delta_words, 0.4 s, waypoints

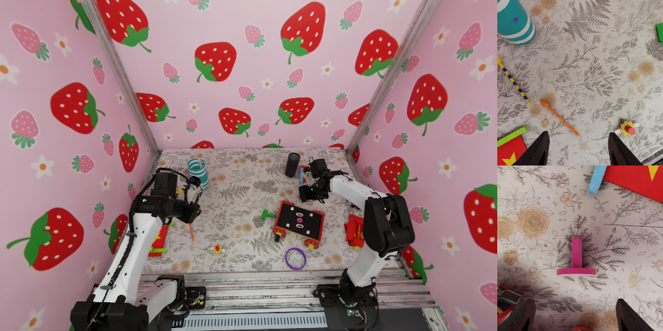R 291 793 522, -4 94 33, 99 -2 16, 74. L -198 673 381, 25 86 45, 88 0 -47, 53. Camera 863, 1 74 67, 100 -1 0

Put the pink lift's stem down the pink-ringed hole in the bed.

R left 1 down 4 away 5 tipaway 0 open 1 L right 0 tipaway 0 open 1
